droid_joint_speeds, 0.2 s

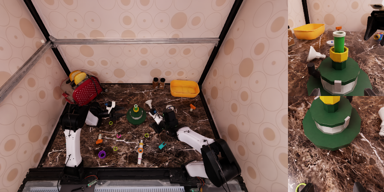R joints 28 75 33 -2 -16 -16, 298 -124 89, 52 54 -66, 72 -70 0, 47. L joints -8 129 51 75 75 2, 387 89 90, 13 -99 0, -99 -13 1, 50. Camera -131 -52 878, 64 -1 -77, -1 -100 1

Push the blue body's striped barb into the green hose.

[-0.21, -0.25, 0.13, -0.85, 0.00, -0.35, 0.45, 0.00, 0.00, 0.00, 0.00, 0.00, 0.00, 0.44]
